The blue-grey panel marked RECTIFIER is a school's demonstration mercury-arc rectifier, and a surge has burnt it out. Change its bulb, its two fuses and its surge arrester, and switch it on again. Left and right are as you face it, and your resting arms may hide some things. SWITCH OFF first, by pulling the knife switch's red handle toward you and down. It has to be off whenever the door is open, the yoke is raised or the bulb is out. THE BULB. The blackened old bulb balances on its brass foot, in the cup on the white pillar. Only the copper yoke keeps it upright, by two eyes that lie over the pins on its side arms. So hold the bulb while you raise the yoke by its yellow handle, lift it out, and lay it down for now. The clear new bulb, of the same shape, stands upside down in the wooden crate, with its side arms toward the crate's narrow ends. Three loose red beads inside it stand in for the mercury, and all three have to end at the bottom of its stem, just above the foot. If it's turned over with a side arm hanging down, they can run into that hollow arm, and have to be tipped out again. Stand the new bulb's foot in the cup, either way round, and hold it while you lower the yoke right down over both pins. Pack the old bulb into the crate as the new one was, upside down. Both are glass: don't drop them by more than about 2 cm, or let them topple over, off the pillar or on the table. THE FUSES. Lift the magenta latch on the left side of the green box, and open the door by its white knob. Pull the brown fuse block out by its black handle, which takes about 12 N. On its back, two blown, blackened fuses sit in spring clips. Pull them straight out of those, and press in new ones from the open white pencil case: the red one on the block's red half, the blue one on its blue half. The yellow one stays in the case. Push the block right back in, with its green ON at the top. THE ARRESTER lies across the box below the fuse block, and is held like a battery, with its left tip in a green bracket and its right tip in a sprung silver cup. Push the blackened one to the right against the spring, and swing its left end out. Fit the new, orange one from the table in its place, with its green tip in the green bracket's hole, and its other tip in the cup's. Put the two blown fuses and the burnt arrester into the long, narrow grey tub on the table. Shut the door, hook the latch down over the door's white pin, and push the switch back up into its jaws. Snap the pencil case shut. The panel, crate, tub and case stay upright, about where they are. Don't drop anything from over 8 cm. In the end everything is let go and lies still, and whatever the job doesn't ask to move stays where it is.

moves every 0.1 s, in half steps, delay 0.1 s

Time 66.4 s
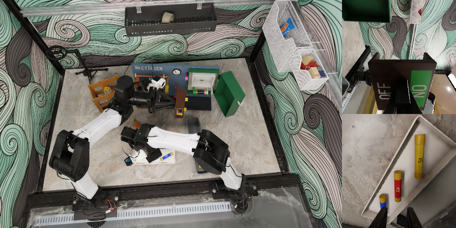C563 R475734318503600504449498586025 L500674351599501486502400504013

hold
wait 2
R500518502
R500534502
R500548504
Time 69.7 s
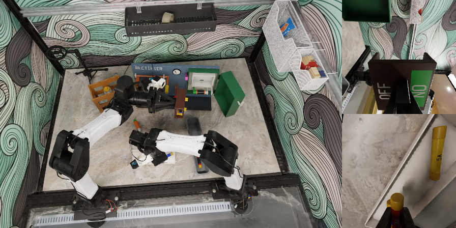C563 R481737314494600503451495587012 L500674351599501486502400504013

R522430477500522558490
R513428481500522562490
R509424483500524564490
R507422482500524564490
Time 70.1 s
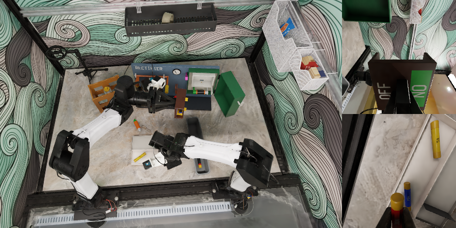C563 R490730309472596504461485591012 L500674351599501486502400504013

R509422483500524564490
R511422485498522562490
R515420491498522562490
R520418505496522562490
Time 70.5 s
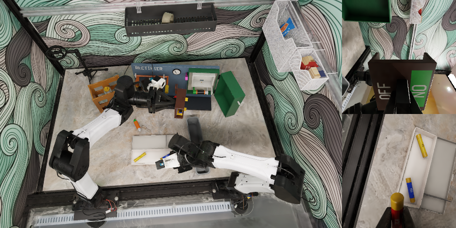C563 R496722305448585508476477594012 L500674351599501486502400504013

R525418518494522562490
R530416536494518562490
R533416544492514562490
R531420550494508558490
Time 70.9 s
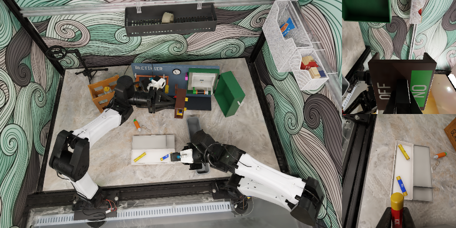C563 R504713310429569515497475597012 L500674351599501486502400504013

R527424548496500554490
R518428537499492546490
R520430537501490546490
R521428540503490546490
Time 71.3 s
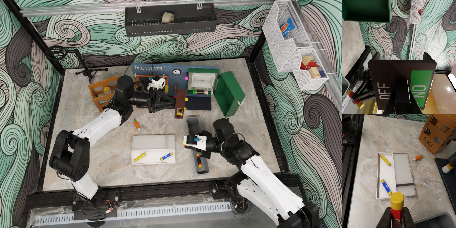C563 R512706320418553520513482598012 L500674351599501486502400504013

R521424542505492544490
R523418544509492545490
R525410546509492545490
R525410548511494543490
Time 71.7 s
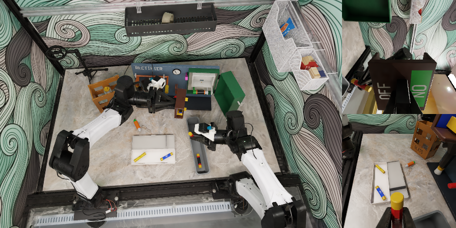C563 R518702329410539521519492598012 L500674351599501486502400504013

R524402556511494545490
R524398564507494547490
R515384573505492544490
R503376576503488540490
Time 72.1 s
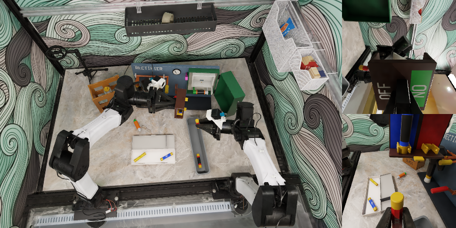C563 R523695340405521523524500597012 L500674351599501486502400504013

R482382565504484532490
R468388554504484526490
R464410534507488518490
R463426518509490513490
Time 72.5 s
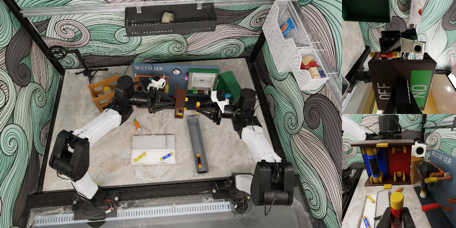C563 R521684351402507519519508598012 L500674351599501486502400504013

R471440508512496507490
R477450509512498505490
R481460511510502503490
R483468513508504503490
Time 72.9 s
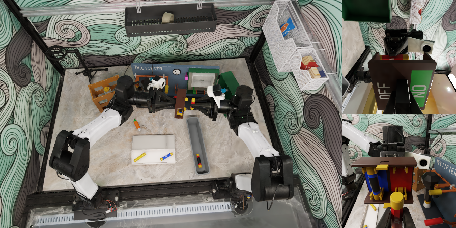C563 R516679352401504514514508599012 L500674351599501486502400504013

R481470513508504503490
R481468513510504503490
R485468511510506503490
R491468511510506503490
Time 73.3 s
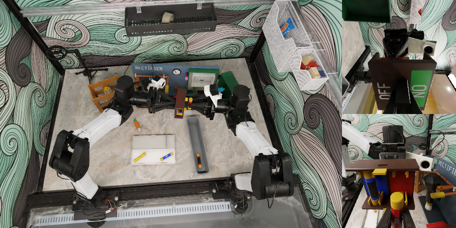C563 R514679352401504513513509599012 L500674351599501486502400504013

R497468512510506503490
R497470510510504503490
R497470508510504503490
R497470508510504501490
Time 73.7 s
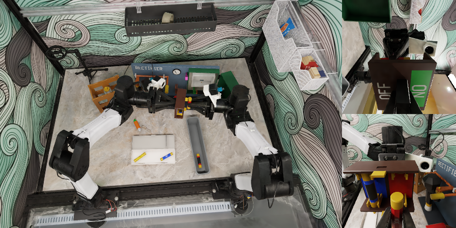C563 R513679353401503514514508599012 L500674351599501486502400504013

R498474506508504501490
R500482504506502500490
R500492500
R500496498
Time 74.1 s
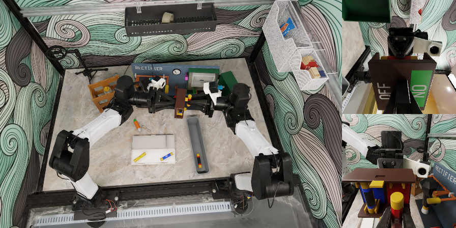C563 R513676354401503515515505599012 L500674351599501486502400504013

R500496498
R500496496
R500496496
R500498498
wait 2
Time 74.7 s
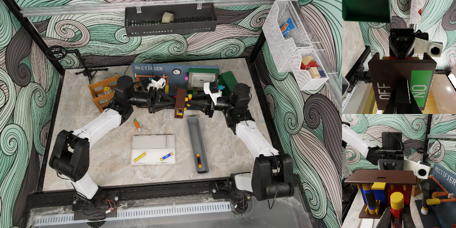C563 R513675354401502515515504599012 L500674351599501486502400504013

hold
R498502500
R494502502
R492502503498500502490
R490502503
R494502506
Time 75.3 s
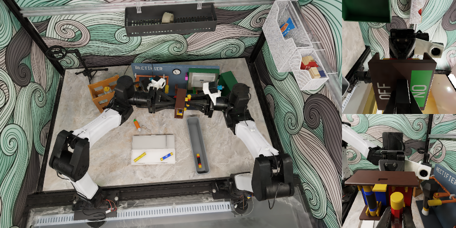C563 R512675353401502514514504599012 L500674351599501486502400504013

R498504506
R499506508
R500506506
R500506506
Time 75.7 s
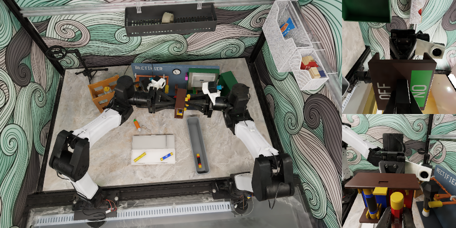C563 R511675353401502514514504599012 L500674351599501486502400504013

R500506506
R500508506
R500506504
R500504502
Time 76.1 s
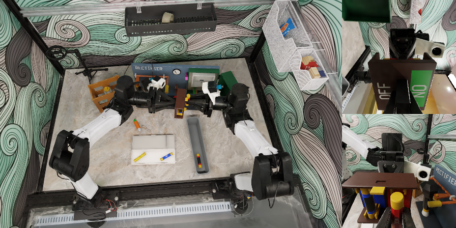C563 R511675354401502515515505599012 L500674351599501486502400504013

hold
hold
hold
R500504498
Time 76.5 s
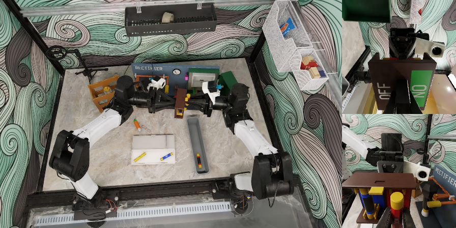C563 R511675354401501515515505599012 L500674351599501486502400504013

R500504498
R500504498
R500504498
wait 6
R498500500
hold
hold
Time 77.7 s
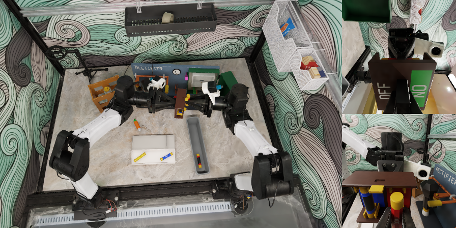C563 R511675354401502515515505599012 L500674351599501486502400504013

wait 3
R498500502
R494500502498500500490
R492500501
R490500503
R488500505
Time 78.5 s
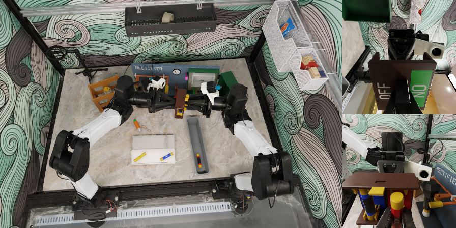C563 R510675354401502515515505599012 L500674351599501486502400504013

R484500507
R480498505
R478498507
R482498507
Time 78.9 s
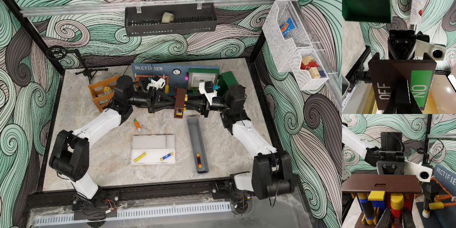C563 R509676354401502516516505599012 L500674351599502486502400505013

R480498505
R478496503
R476496502 L504498496
R478498501 L506498496
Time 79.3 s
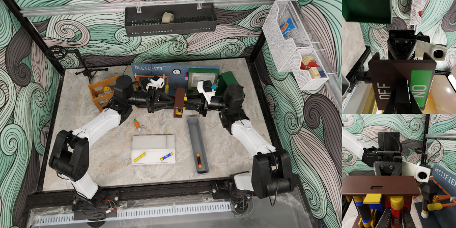C563 R507676356402502518518505598012 L499674352599502487502400505013

R480496497 L509498493
R482498495 L509498493
R484498495498494500490 L507498492
R486498495498494500490 L507498492
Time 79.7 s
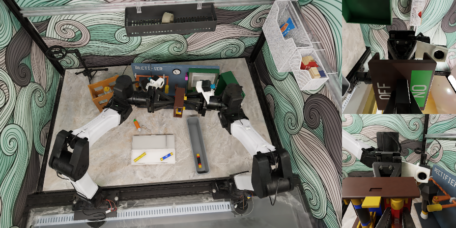C563 R506676356402502518518505598012 L500674351599502487502400505013

R490498499
R490498499
R492498499
R492498497
R492498497
R492498497
R492498497
R492498497
R492500497
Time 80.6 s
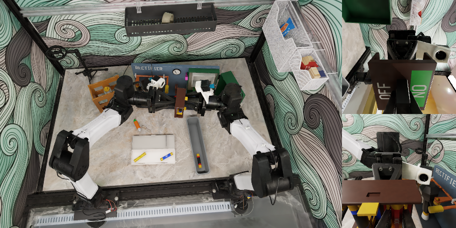C563 R506675356402502517518505598012 L500674351599501487502400505013

R492500495
R492500495
R500500496500496500514 L500500496
R506500494500496500514
R506500494500496500512
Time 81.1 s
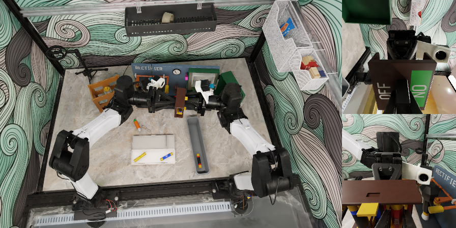C563 R505676356401502517517506598019 L501674351599501486502400504013

R510498497 L494502506
R510498499 L493504508
R510498501 L493504508
R530496494 L493504508
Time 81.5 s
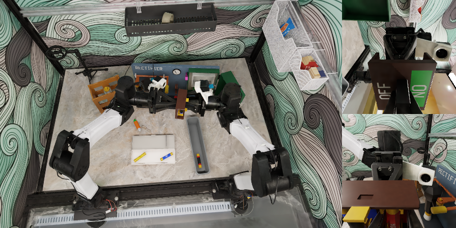C563 R505676355401502515515506599025 L501674350599501485501400504013

R551496487 L493504508
R550496469 L496504506
R537496450504500504500 L498504504
R508494432504498506500 L498504504
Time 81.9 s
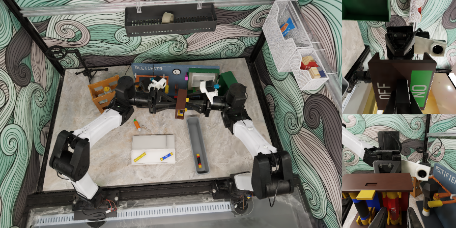C563 R510676354401502516516507598025 L501674350599501485501400503013

R489494425505498508500 L498504504
R487488447508500507500 L498504504
R496486474508504505500 L498504504
R494488502508508503500 L498504504
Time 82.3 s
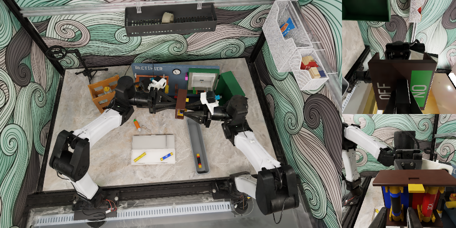C563 R509676343401500512512507599025 L501674350599501485502400504013

R485494509506508502500 L498502502
R475494508506506502500
R473494512506508502500
R485492515506508502500
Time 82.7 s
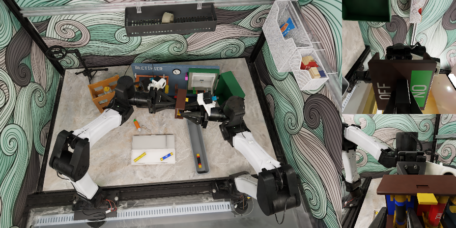C563 R505676342401500512512508599025 L501674350599501485502400504013

R495486514508508503500
R505484514510508503500
R505484510510508503500
R505484510510506503500
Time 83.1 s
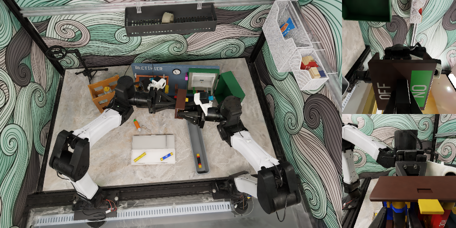C563 R503677343401500513513509599025 L501674350599501485502400505013

R505484508510506503500
R504486506508504501475
R504488504506504500475
R504492502504502500489
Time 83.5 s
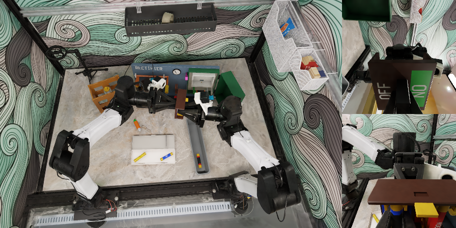C563 R503676344401499514514506599012 L501674350599501485502400505013

R502492502502502500489
R502492500502500500489
R500494500
R500494498
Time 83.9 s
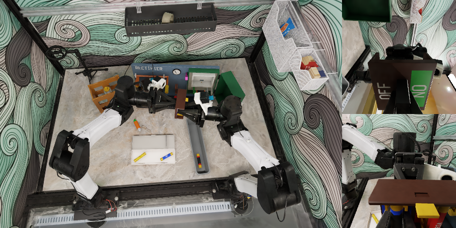C563 R503676344401499514514505599012 L501674350599501485502400505013

R500494498
R502494498
R520494495
R541496493
R555500488498504500490
R561508482496506498490 L494502502
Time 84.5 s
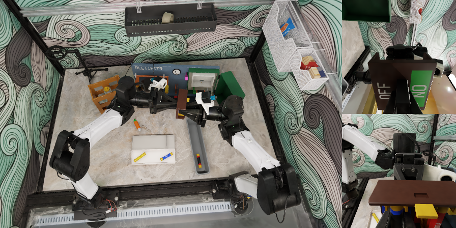C563 R506675343401499514514505599013 L502674350599501486502400504013

R558520472489514491490 L486504505
R543534459481516487490 L490508499
R528568446463518480490 L498506494
R522594447452524475490 L502506494
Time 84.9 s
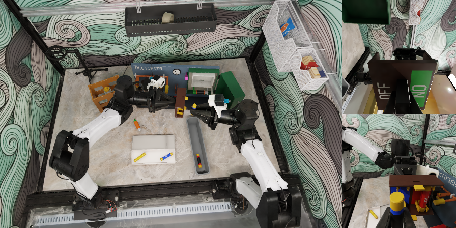C563 R515670339403500524524501597012 L500674351599501486501400503013

R519614457442528470490 L504504496
R520622465438532468490 L504504496
R518624477438532466490 L502504498
R517616483440532466490
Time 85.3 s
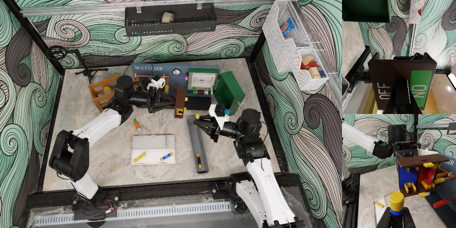C563 R518677331408515537539512591013 L500674351599501485502400504013

R516608495444532464490
R516602501448532462490
R515598509450532463490
R517598513450534463490
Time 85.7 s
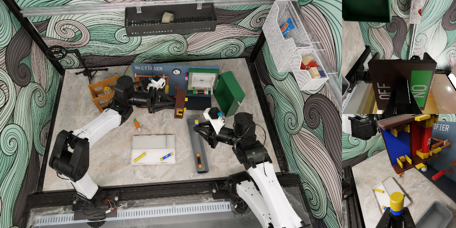C563 R520687330418537544554523581013 L500674351599501485502400504013

R519598515450536463490
R519594513452536463490
R519588513456534463490
R519586511456534463490
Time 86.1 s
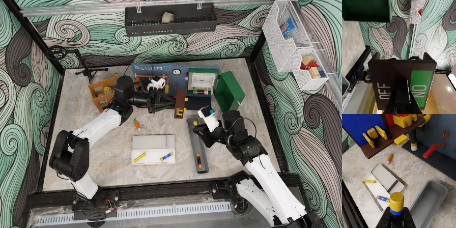C563 R521697333434559546570527567013 L500674351599501485502400504013

R519586509456534463490
R520584507458534463490
R522582505458534463490
R522580501458534463490
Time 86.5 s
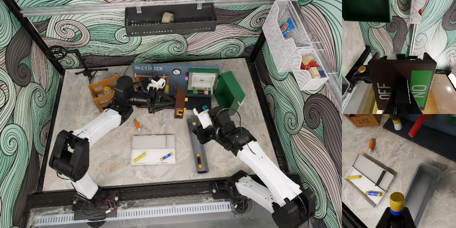C563 R522708336453578542583524550013 L500674351599501485502400504013

R522578501460534463490
R522580497458532461490
R521562491468524472490
R521558487470522474490
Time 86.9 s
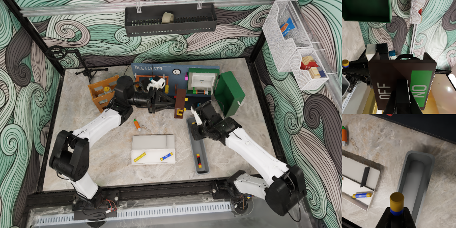C563 R523716338472590533593517533013 L500674351599501485502400504013

R521552485472520474490
R517556485470518474490
R515550483475514478490
R517544479477512480490
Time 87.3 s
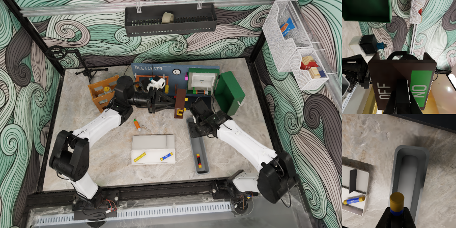C563 R523720340483595527597510523013 L500674351599501485502400504013

R515540479477510482490
R515540481477510482490
R515544479475510480490
R518544477475510480490
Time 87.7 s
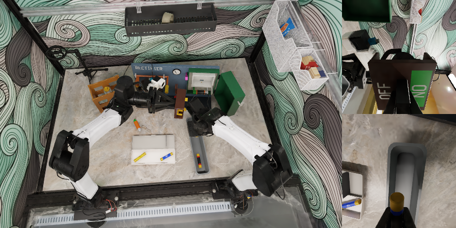C563 R524723340490597523598506517013 L500674351599501485502400504013

R515542479477510480490
R516536475479506485490
R516530475483504487490
R516526473485502489490
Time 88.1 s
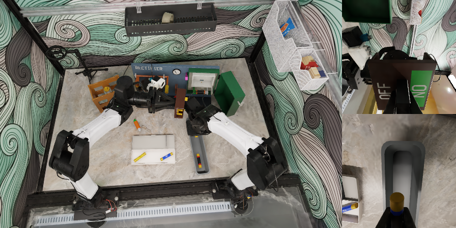C563 R524725341495598519599503513013 L500674351599501486502400505013

R516526473485500489490
R516526473485500489490
R514526473485500489490
R514526475487500489490
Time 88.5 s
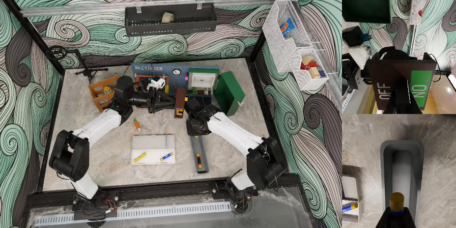C563 R524725341495598518599503512013 L500675351599502486502400505013

R512524477489500491490 L502494500
R511520481490500493490 L502490500
R509516483492498493490 L502486498506502496490
R507514484492498495490 L502484498508500497490
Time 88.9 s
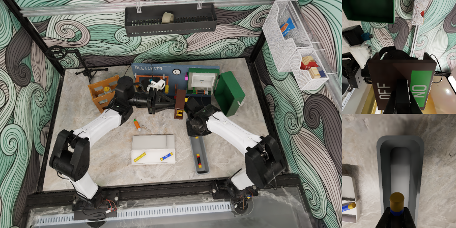C563 R525727340497599516599501512013 L500676351599502486503400508013

R507514486494498496490 L502484498508500497490
R507512488494498496490 L500482500508500497490
R505510488494498496490 L500482500508500497490
R505508490 L500480500510500495490
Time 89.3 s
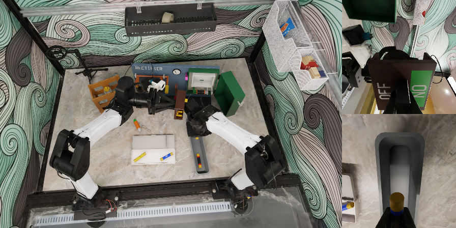C563 R525727339498599515599501512013 L500677351599503486504400509013

R505508490 L500480500510500495490
R505508492 L500480500510500495490
R505508492 L500480500510500495490
R505506492 L500480500510500495490
R505506492 L500478500510500495490
R505506492 L500478498510500495490
R505506492 L500478498510500495490
R505506492 L500478498510500495490
R505506492 L500480498510500495490
R505504492 L500480500512500495490
R505504492 L500480500512500495490
R505504492 L500480498512500495490
R505504492 L500480498512500495490
R504504494 L500480500512500495490
R504502494 L500478500512500495490
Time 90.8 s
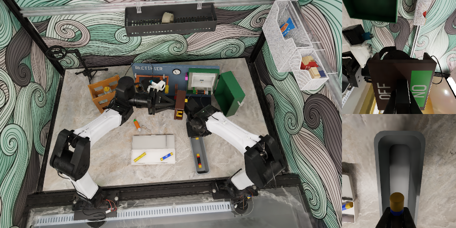C563 R525728339498599515599500512013 L500677351599503486505401510013

R504502494 L502478500512500495490
R502500496 L502478500512500495490
R502502496 L500478500514500495490
L500476500514500495490
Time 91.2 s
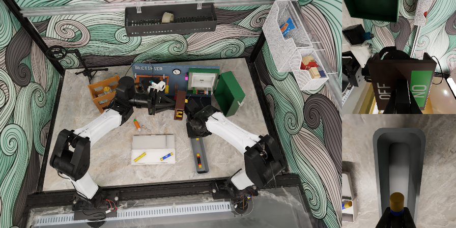C563 R525728339499599514599500512013 L500678351599503485505401511013

L500476502514498493490
L500474502513498493490
L500474502513498493490
L500474502513498493490
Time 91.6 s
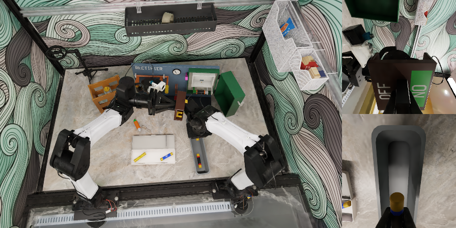C563 R526728338499599513599499513013 L500678351599504485505401511013

R512496495 L500474502513498493490
R525494486 L500474502513498493490
R528492478506502502490 L500474502514500493490
R526490474512502503490 L496476504514498493490
R514490475518502503490 L491478509514496493490
R501490480522502503490 L489484513512494495490
